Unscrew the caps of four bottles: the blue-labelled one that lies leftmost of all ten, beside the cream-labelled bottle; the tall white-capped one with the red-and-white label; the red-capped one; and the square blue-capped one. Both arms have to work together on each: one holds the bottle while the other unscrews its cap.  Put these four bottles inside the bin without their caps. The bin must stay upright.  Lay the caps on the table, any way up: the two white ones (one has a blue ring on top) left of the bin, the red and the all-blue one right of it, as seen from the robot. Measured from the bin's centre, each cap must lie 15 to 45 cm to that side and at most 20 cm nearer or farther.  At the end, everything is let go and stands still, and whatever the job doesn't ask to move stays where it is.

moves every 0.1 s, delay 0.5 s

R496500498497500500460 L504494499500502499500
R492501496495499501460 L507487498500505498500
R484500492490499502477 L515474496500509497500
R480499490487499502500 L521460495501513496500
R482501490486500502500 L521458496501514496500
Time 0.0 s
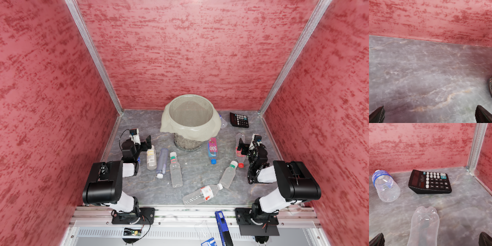C550 R600691377513520597599501486090 L438692382508528596599488496091

R484505489484501503500 L524460496498516496500
R485511486481501503500 L526467494495517496500
R483510484480501504500 L527469492494517496500
R483507482480501504500 L529467491495517497500
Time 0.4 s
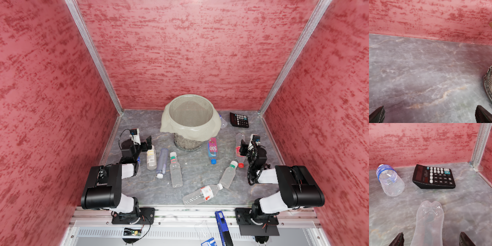C550 R596692375511526596599501489051 L440689380512530595599486492091

R483506481480502504500 L531466491495518498500
R484507479481502504500 L531466491496518499500
R484507478480502504500 L533464491496518501500
R484506477480502504500 L535464490497517502500
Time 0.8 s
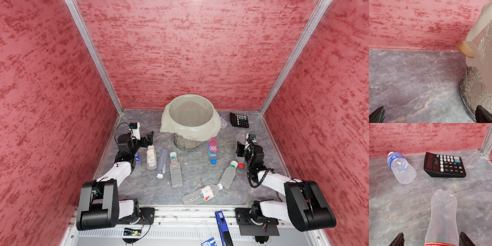C550 R590691372507537593600501492050 L445677380524527593596483480091

R485502479482502503500 L533466491497516502500
R483501478482502503500 L533466491497515503500
R482501477481502503500 L532466491497514504500
R484500480483502503500 L529471493497512505500
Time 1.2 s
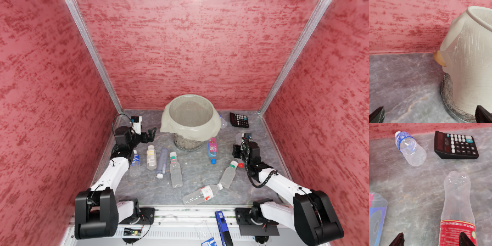C550 R582693367503555583600504494050 L453665379540529587591479465091

R483502480481502503500 L529475495497511506500
R480506478478501503500 L530478496496510507500
R481505481481500503500 L525482497496508506500
R477503481480499503500 L524479498497506508500
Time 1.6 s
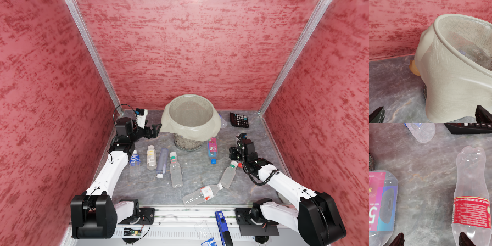C550 R575694361499570572600507495050 L463653378551532580586479453091

R474504480478499502500 L525478499497504509500
R478502484482499502500 L519484500498503508500
R476502484482499502500 L519485500499502509500
R478503484481499501500 L515488501498500510500
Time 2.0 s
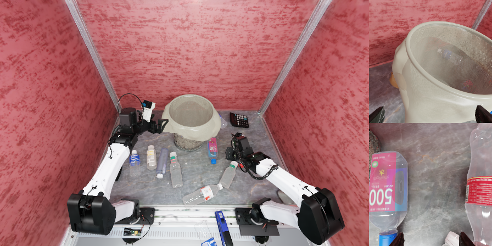C550 R569694356496581559599509494050 L473643378559535573580482443091

R476502487482498501500 L515486503499499509500
R480502489484499500500 L515486501500500508500
R486503488487499500500 L510491501500499508500
R488503490489499499500 L508492502500498508500
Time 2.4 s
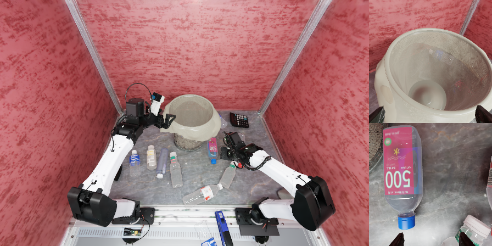C550 R561695353493590543599510495050 L482635378562539568577486438091

R490502491491499499500 L507493502500498507500
R491501493492499499500 L505494502500498506500
R493500494493500500500 L503494501501499505500
R494501496494500500500 L503494501501499504500
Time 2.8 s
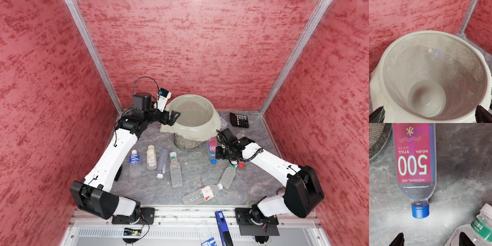C550 R554696351491595529599511496050 L488631379559544567578491438091

R495502496495500499500 L504493501501499504500
R495503496496500499500 L506491502501500504500
R496502497497500499500 L504492502501500503500
R497500497 L502495501
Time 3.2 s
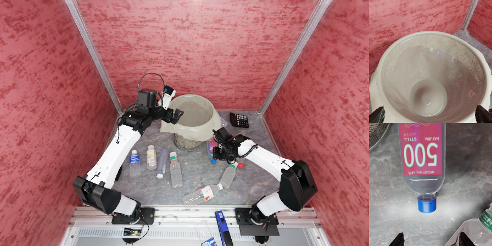C550 R550697349491597521599510496050 L491629379556548568579495439091

R498499498 L500498500
R498498498 L500497500
R498498498 L500496500
R498498498 L501496500
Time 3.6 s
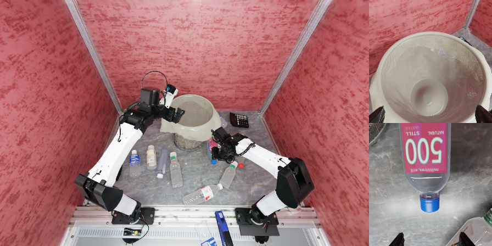C550 R549698349491598518599510496050 L492628379554549568579496439091

R499499499 L501496500
L501497500
hold
hold
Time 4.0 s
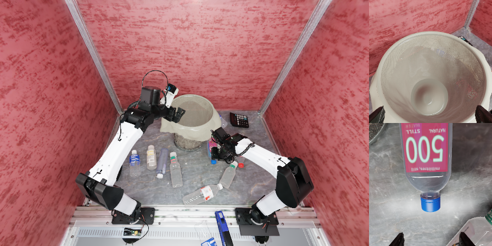C550 R549698348491598517599510496050 L492628380554550568579497439091

hold
hold
hold
R499506501
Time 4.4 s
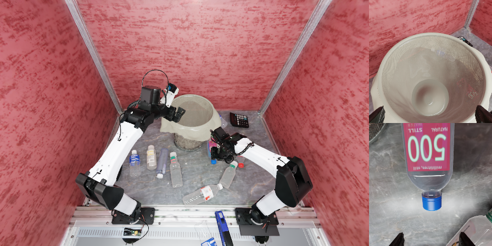C550 R548698348491598516599510496050 L493627379554550568579498439091

R498513501
R497527502
R496538503500499500500
R497545504
R495545508
R494536509502499502500
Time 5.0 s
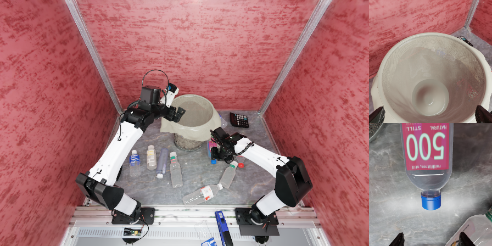C550 R548698348491598516599509496050 L493627380554550568579498439091

R494528509503499502500
R496516506503499502500
R498509503503499502500
R500505500
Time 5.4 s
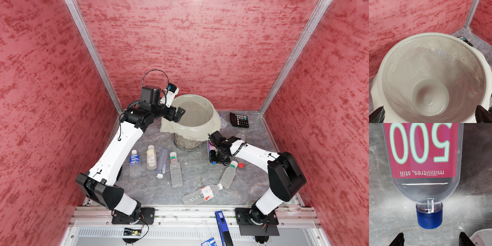C550 R548709348493599513600508496050 L493627380554550568579498439091

R501505498
R502504498
R502504497
R502503497500500500460
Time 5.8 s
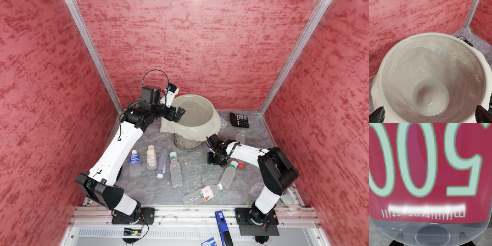C550 R546717351492599515600509496050 L493627379554550568579498439091

R501501499500500500460
R500499500500500500468
R500499500500500500471
R500499500500500500471
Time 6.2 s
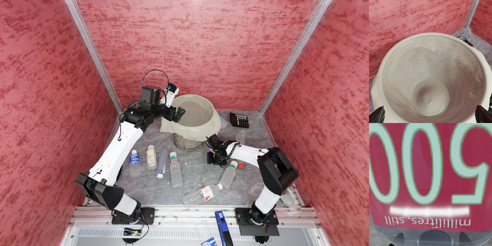C550 R546717351491598516599510496050 L493627379554550568579498439091

R500499500500500500471
R501491500 L500500499
R502483499 L501500498500500498500
R504469497 L502500496499501496500
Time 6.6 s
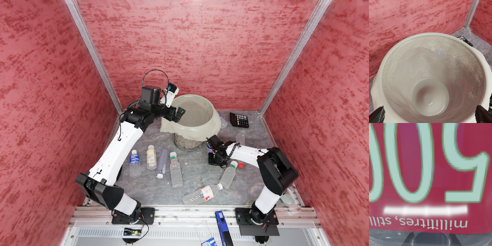C550 R546718350491598516599509496030 L493627379554550568579498439091

R505455498 L502500495498501494500
R504451500 L503500494498502493500
R512453496504501502490 L504500491497502490500
R522458489505502501490 L505497488497503488500
R521471489503502500490 L503494489498503490500
R528480488506504501490 L503491489498503489500
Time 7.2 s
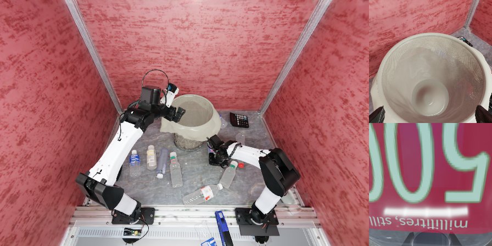C550 R547715349492599514600509496030 L493627379554550568579498439091

R534489487509505501490 L502492489498503488500
R540487486514505502490 L502494488497503487500
R538477492520503503490 L502495487497503486500
R531468500524499503490 L503493487497503486500
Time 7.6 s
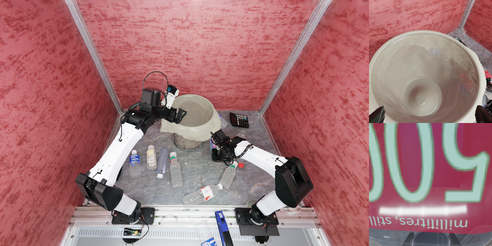C550 R549701348488597520599513496030 L495629378558549565578490438091

R528466502525496502490 L503492487497503486500
R521463504524491499490 L502491488497503485500
R516461505524488497490 L502492488497503485500
R507459507522484496490 L502493487497503485500
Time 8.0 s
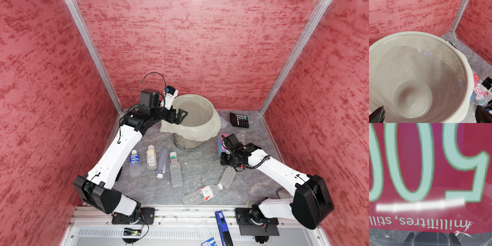C550 R559697341487595527598516493030 L496628376564546562575481437091

R502460508520482495490 L503492487497503486500
R495459510519479494490 L503492487497503486500
R490455513519478493490 L502491488497503486500
R485450515519477493490 L502493488497504486500
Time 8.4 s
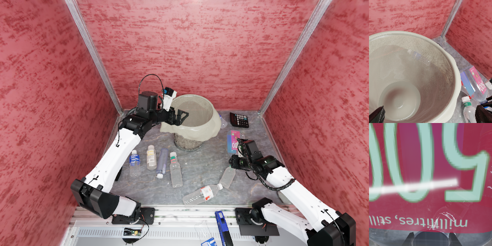C550 R568687339482585549598521500030 L497628373570541559571470436091

R483450516519476493490 L502493488497504486500
R480453517517476492490 L502493487497504485500
R478457517516476492490 L502492487497503485500
R476459518515476491490 L502491487497503485500
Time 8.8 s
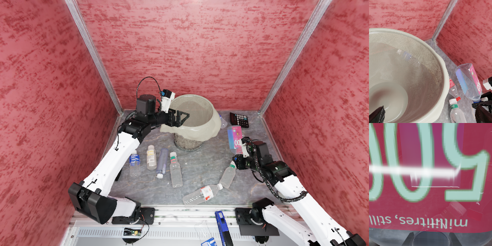C550 R569678340477578559597515519030 L499628370575535556566459437091

R475460518515475491490 L502489487498503486500
R472461518515475491490 L502490487498504486500
R470463518514474490490 L502491487498504486500
R470467518513475490490 L502492487497504486500
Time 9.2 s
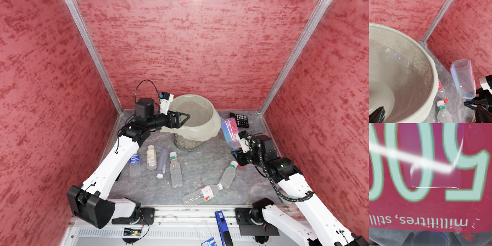C550 R564666344468571563591504542030 L500628367580528552559448438091

R472470518512477491490 L502492487498504487500
R477477514510481493490 L501492488499503489500
R480481511508484494490 L501492489500503491500
R483483510507486495490 L501492490500503492500
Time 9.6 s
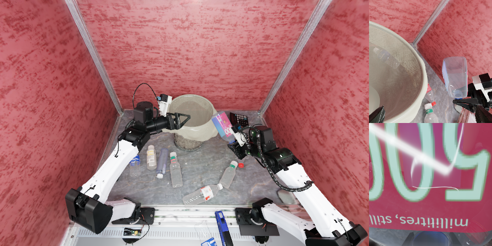C550 R558657350460568562579490561030 L502627365584520550551439439091

R484484510506488496490 L501494490500503493500
R486485509506490497490 L500496490500503494500
R487486507505491497490 L500497491500502495500
R489487505504493498490 L499496491500502496500
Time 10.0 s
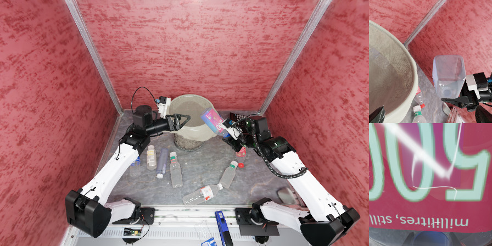C550 R551651355454567559563478574030 L502627363587513548543432441091

R490487506504493499490 L499497491501502496500
R490488506504493499490 L499498491500502496500
R489488507504493499490 L500499491500502496500
R490489506504495500490 L500498492500502497500
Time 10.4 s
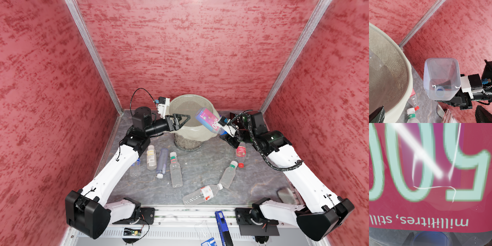C550 R547650358453568556554472579030 L503626362588509547539429441091

R492489504503496501490 L500498492501502498500
R494490503503497502490 L499498492
R495490503503498502490 L499499492
R495490503503498502490 L500499493
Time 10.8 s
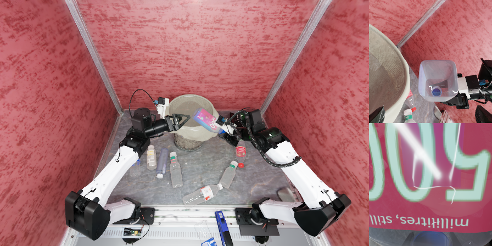C550 R545649359452569555549469582030 L503625362588507547537427442091

R495490503503498502490 L500499496
R495490503502498502490
R496493502
R498496502 L500502500
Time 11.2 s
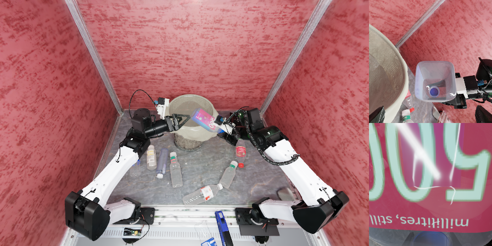C550 R544649359452569554546468583030 L503625361588506547536427442091

hold
hold
hold
hold
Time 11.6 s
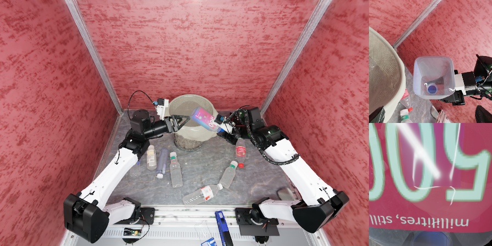C550 R543647360450568554545467583030 L503624359589505545534427441091

L503500502
L507499502
L516497505
L523495510
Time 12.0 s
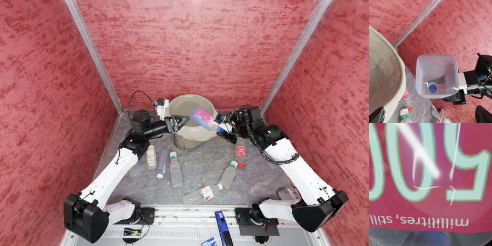C550 R543646360449567554545467583030 L503625359589505545534427441091

L527494517
L528493521501497500500
L526493522501496499500
L526493523501496499500
L520493520502496499500
L514493518502496499500
